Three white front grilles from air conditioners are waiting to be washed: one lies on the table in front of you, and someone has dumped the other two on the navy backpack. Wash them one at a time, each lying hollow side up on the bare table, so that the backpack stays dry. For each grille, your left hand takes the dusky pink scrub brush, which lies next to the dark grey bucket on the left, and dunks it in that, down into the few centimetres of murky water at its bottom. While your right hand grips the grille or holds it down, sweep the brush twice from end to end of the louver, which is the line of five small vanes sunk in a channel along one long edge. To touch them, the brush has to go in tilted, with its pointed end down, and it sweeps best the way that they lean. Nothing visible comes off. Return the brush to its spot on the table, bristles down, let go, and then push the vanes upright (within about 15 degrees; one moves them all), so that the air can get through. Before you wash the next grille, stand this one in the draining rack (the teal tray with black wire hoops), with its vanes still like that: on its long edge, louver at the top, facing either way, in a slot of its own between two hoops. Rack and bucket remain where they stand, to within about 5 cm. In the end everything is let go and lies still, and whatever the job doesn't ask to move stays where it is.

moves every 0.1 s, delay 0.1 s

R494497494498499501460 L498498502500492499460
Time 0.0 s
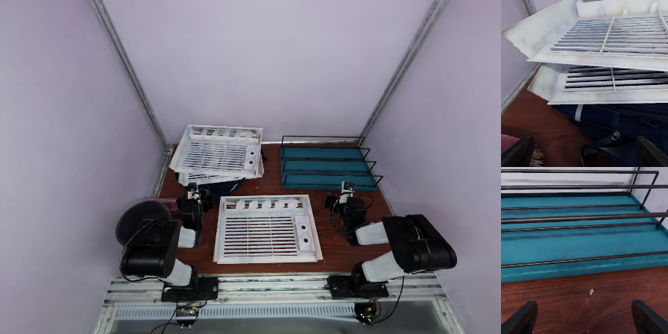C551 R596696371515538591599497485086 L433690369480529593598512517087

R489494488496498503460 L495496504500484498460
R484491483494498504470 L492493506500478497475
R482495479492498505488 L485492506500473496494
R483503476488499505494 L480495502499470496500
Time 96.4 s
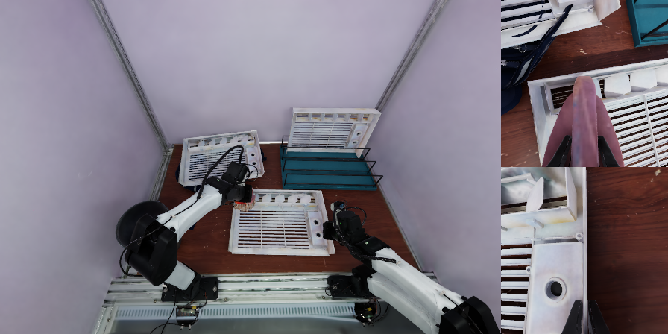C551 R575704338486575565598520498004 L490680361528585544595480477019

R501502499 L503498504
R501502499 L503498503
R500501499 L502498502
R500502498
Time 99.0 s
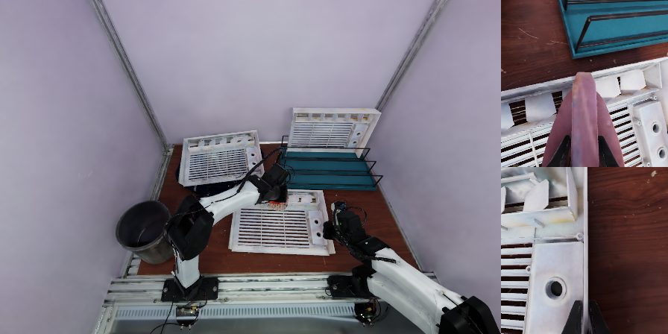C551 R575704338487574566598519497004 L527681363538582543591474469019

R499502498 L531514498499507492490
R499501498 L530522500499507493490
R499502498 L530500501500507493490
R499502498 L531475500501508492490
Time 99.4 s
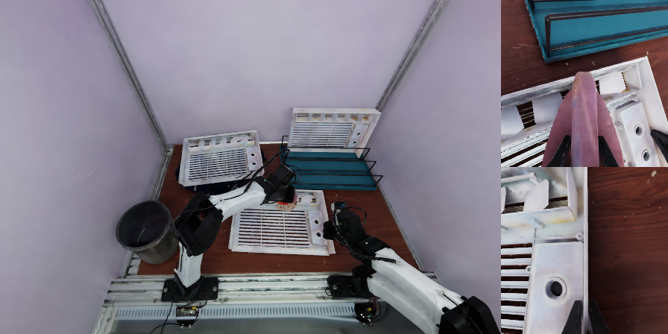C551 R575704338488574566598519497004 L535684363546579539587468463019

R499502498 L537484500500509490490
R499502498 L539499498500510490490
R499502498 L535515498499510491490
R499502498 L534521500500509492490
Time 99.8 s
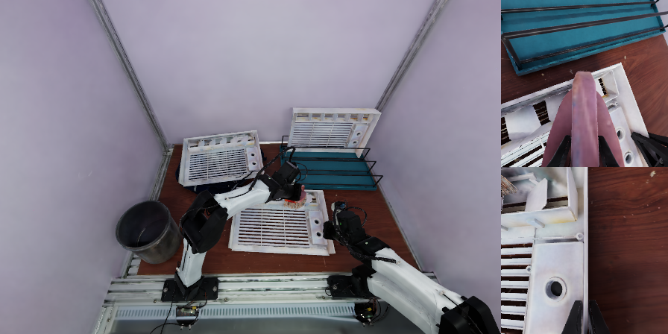C551 R575704338488574566598519497004 L544682363555575535581461457019

R499502498 L529490501501508492490
R499502498 L522462500501506495490
R498502498 L504456499501501499490
R498502498 L483457496501496503490
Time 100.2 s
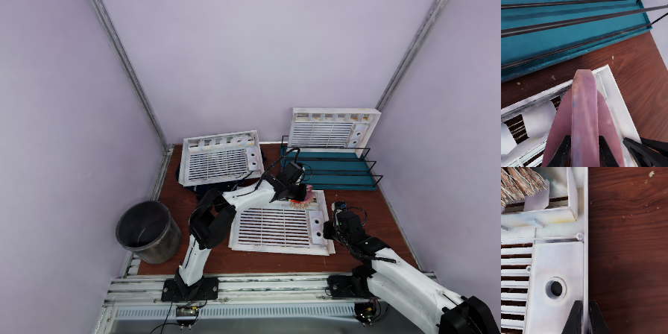C551 R575704338488574566598519496004 L552680365562572532576456452019

R498502498 L468469493500493507490
R498502498 L456473494500489510490
R498502498 L450476497501486511490
R498502498 L456482498501487509490
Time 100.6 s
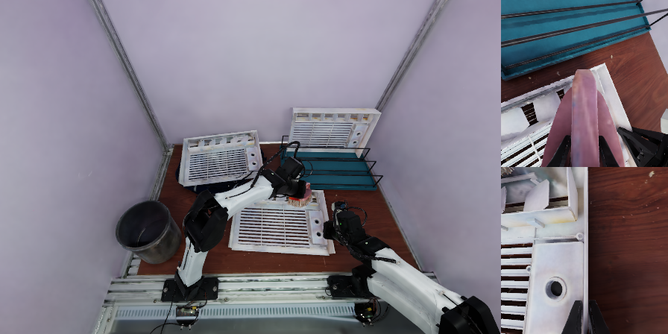C551 R575704338488574566598519496004 L546675362556576533580461455019

R498502498 L452486500502486510490
R498502498 L448488502502485511490
R498502498 L453488503502486509490
R498501498 L451485504502487508490
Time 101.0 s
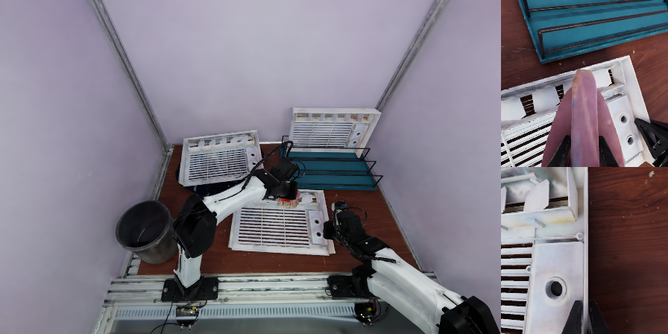C551 R575704338488574566598519496004 L534674360544582537588470463019

R498502498 L449485505503487508490
R498502498 L453487504503488507490
R498502498 L451487504503491505490
R498502498 L450488503503494503490
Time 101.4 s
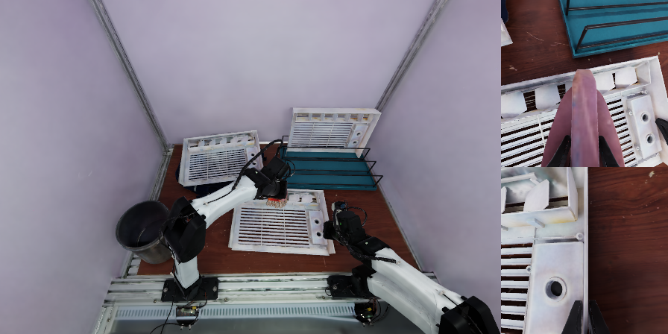C551 R575704338488574566598519496004 L522673361535584541593476470019

R498501498 L449488503502495502490
R498502498 L450486504503497501490
R498502498 L453486502
R498501498 L456488500
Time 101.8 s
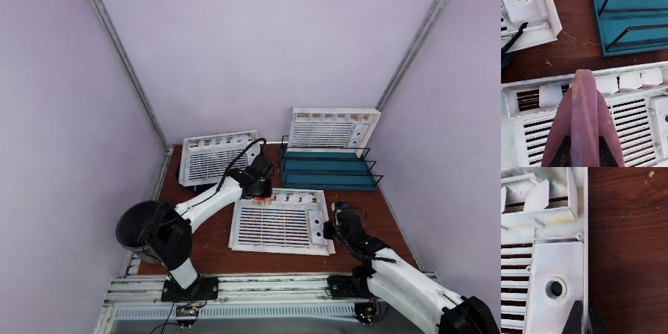C551 R575704338488574566598519496004 L507673362529585544595479476019

R498502498 L460491500
R498502498 L466493501503502499490
R498502498 L477494500502502499490
R498501498 L488499500503502498490
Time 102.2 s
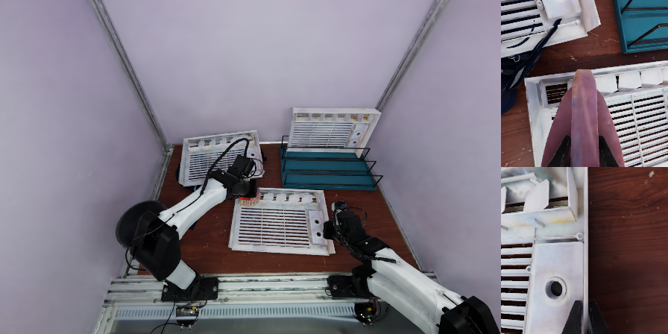C551 R575704338488574566598519496004 L493674362528586543595480477019

R498501498 L497502500503502498490
R498501498 L499501500503501498490
R498502498 L499499502503500498490
R498502498 L500497504504500497490
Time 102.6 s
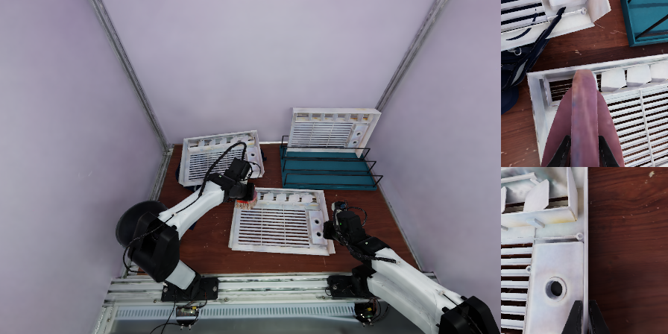C551 R575704338488574566598519496004 L492678361529586542595480475019

R498501498 L499499503504500498490
R498501498 L499500503503499498490
R498501498 L499499504503499498490
R498502498 L499499504503499498490
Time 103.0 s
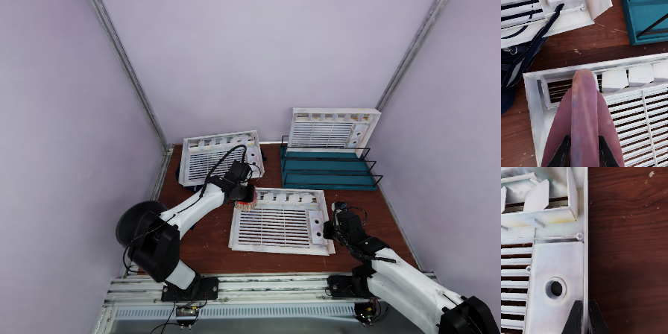C551 R575704338488574566598519496004 L492680361530585543595480474019

R498501498 L498499504503499498490
R498502498 L498498503
R498501498 L498495503
R498501498 L498494503
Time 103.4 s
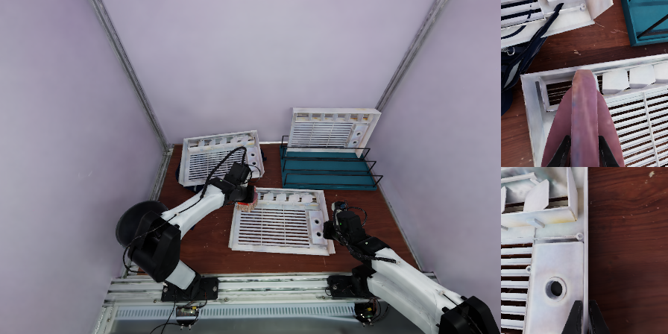C551 R575704338488574566598519496004 L492682362530585543594479474019

R498501498 L498494502
R498501498 L498494502
R498501498 L498494502
R499501498 L498494501
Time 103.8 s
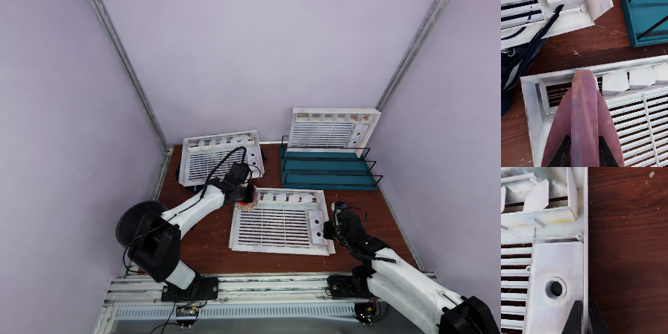C551 R575704338488574566598519497004 L492682362531585544594479474019

R499501498 L499495501
R499501498 L500495500
R498501498 L500497500
R498501499
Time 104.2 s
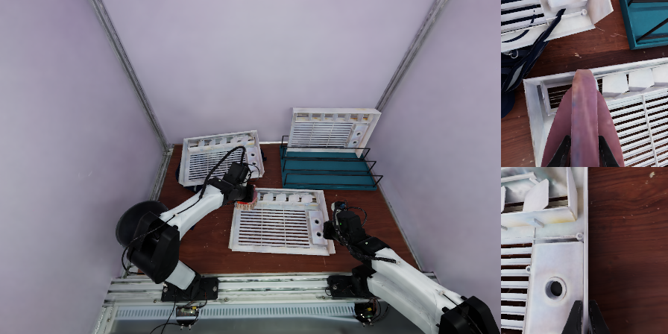C551 R575704338488574566598519497004 L492681362531584545594479474019

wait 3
L513507500498501500490
L526514501496501501490
L534500501496501501490
L538484501497501501490
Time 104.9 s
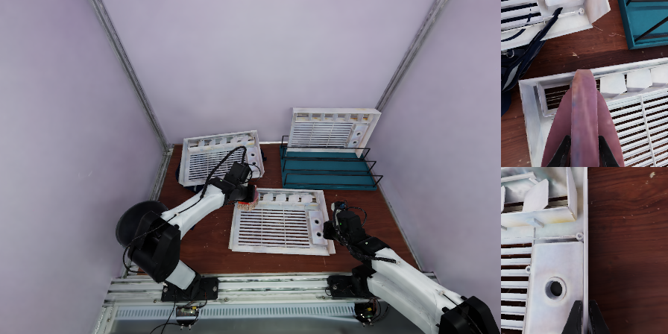C551 R575704338488574566598519497004 L496682362532585542594478474019

L535488500
L532506499
L529529496496498504490
L529538498495497505490
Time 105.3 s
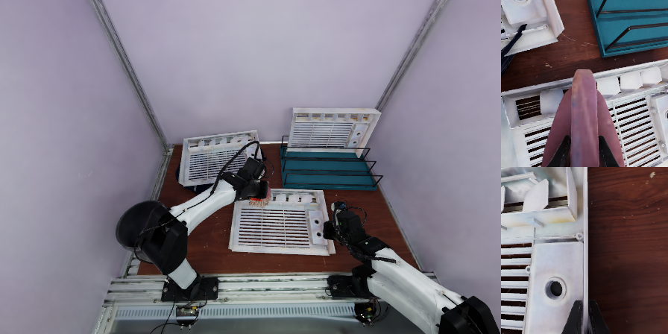C551 R575704338488574566598519497004 L507677362535583543593476471019

L530510500498497503490
L532480503
L533488502500500498490
L529508501499502498490
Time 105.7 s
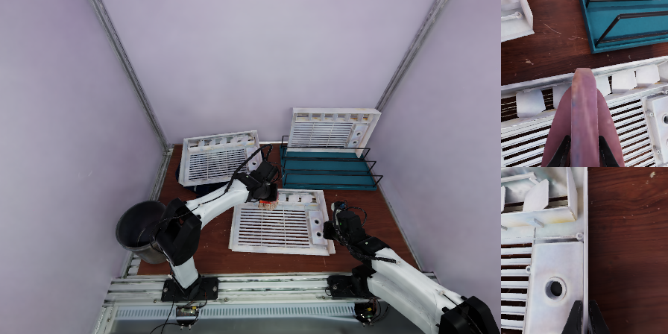C551 R575704338488574566598519497004 L519675363536583543592474471019

L523533498497503500490
L526542498496505499490
L529518497497507497490
L532490497498508495490
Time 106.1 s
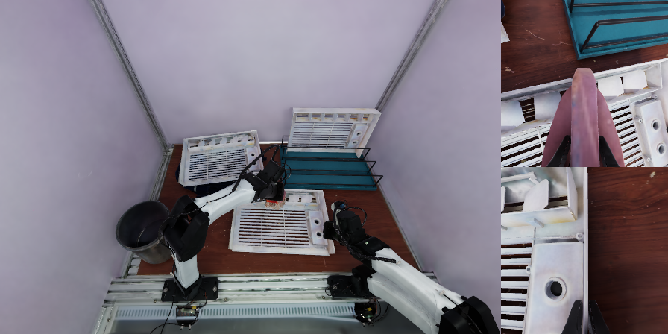C551 R575704338488574566598519497004 L523681363538583541592473470019

L535490499499508493490
L538503500500508493490
L535527497498509495490
L535540496497510497490
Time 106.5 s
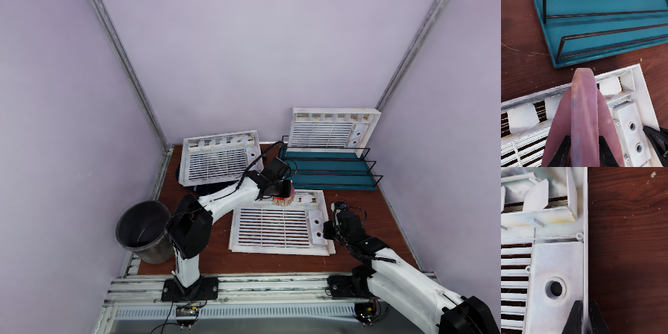C551 R575704338488574566598519497004 L531677364547579540587466464019

L535517496498510496490
L535490496499510494490
L537490497500510492490
L541505497500511492490
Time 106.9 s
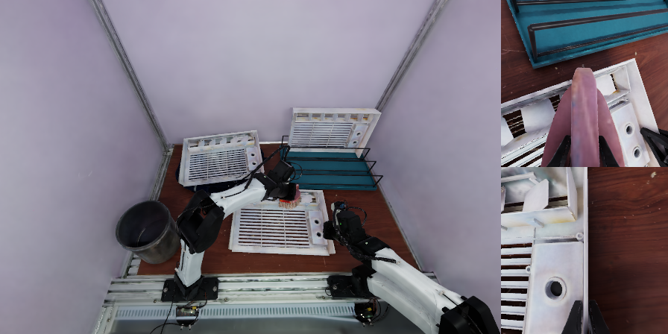C551 R575704338488574566598519497004 L539680364553577535583461459019

L538529496498511494490
L537541496497511496490
L533508496498509496490
L529469496501507496490
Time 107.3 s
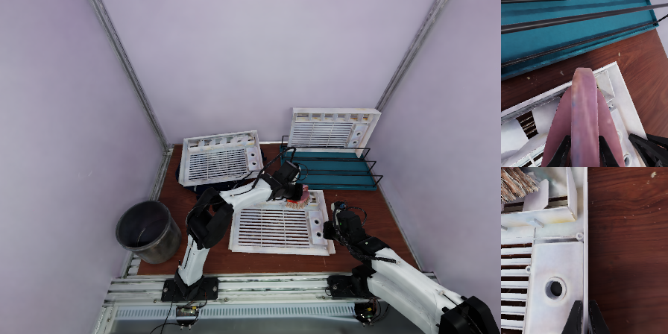C551 R575704338488574566598519497004 L548685364560574529577456454019

L516449498502504498490
L502446494
L494473490498502504490
L493490488497502505490
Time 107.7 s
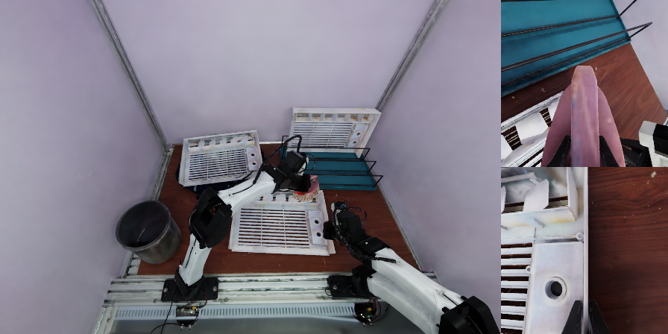C551 R575704338487574566598519497004 L553670366565570530573453450019

L496497490498502503490
L499496494
L501493496
L502492495
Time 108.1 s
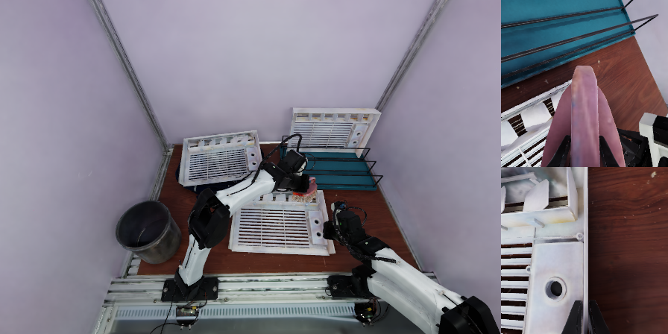C551 R575704338487574566598519497004 L551671364562573528575455451019

L502492497
L502491498
L503491498
L503493498
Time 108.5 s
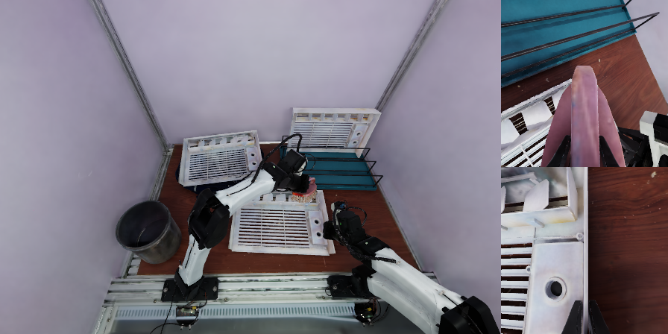C551 R575704338487574566598519497004 L551670364562573527575455451019

L503497498
L502500499
L501502500
hold
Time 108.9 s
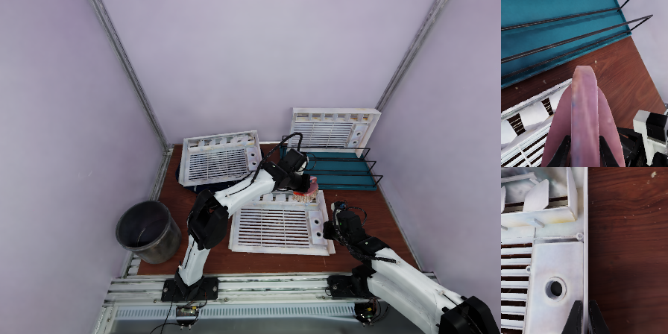C551 R575704338487574566598519497004 L551668364563572528574455450019

L500502501
hold
L500502501
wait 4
R500500499500500501527 L485501504499493504490
R500500499500500501527 L470501508498485508490
R503498502502501499518 L470501507498485508490
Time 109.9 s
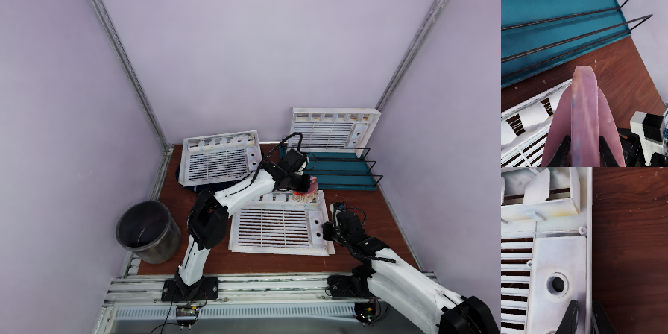C551 R573706336482577562597523501029 L550668363562573528575455452019

R509494508504505496500 L461501507498482511490
R511494508505506496500 L452503509498478513490
R512494508505506496500 L456508508497480512490
R511494508505506495500 L450511509497478513490
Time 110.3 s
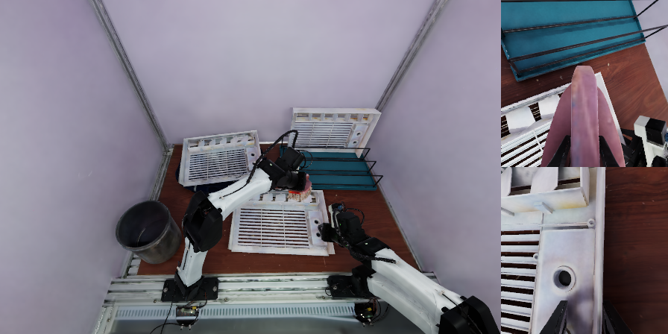C551 R572706336480576561597523502030 L542665365552577536584461463019

R511494508505506495500 L445512510497477514490
R511494508504506495500 L450512508497479513490
R513484505504506496506 L447510507498478513490
R515474503504505496506 L444509506499476513490
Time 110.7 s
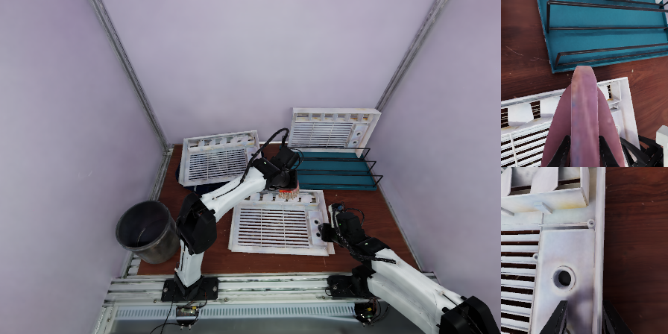C551 R572706336481577561597523502031 L533665366541581542591467476019

R514471504504505497500 L448510504498479513490
R511463508504502496500 L444509505499477513490
R508456512505499495500 L441510505499476514490
R506455514506498495500 L444511503499478513490
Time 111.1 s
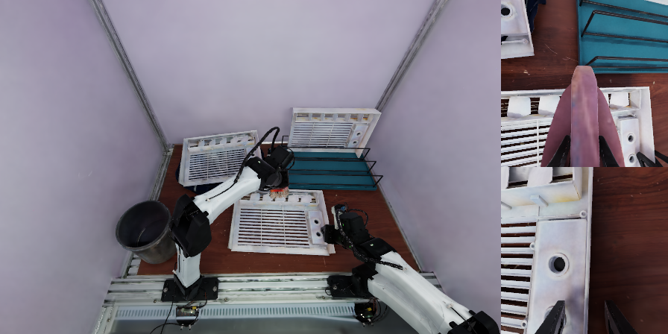C551 R575703332483580558598521501035 L522665367527584548596474492019

R502457518507495494500 L441510503500477514490
R499463519506492493500 L438509502500476514490
R498467520506492493500 L441509501500477513490
R495469523507490493500 L439509500500477514490
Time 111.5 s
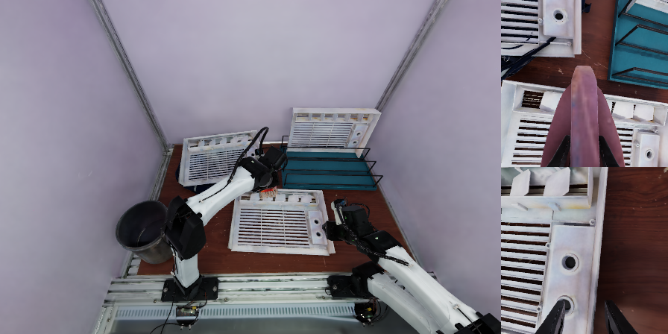C551 R574696333482582554598517508035 L509666368512585551598481509019

R493469526507488493500 L437509499501476514490
R492470527507488493500 L440510498501478514490
R491471529507487493500 L437510497501477515490
R490472528508486493500 L436509497501477515490
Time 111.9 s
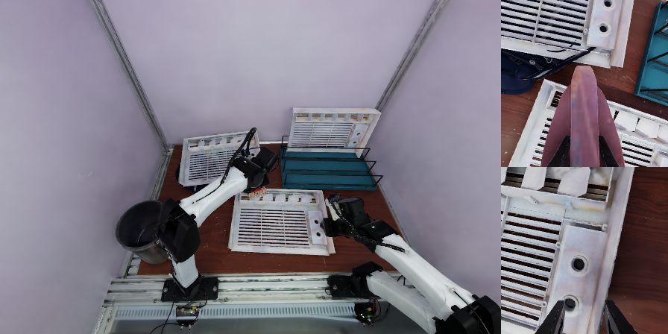C551 R571694335480586546597512521035 L495666368495585553595488529019

R489473527508486493500 L438508496501478514490
R488473528508485493500 L436509495501477515490
R488474529508485493500 L435508494502477515490
R489475529508486494500 L437508493502478515490
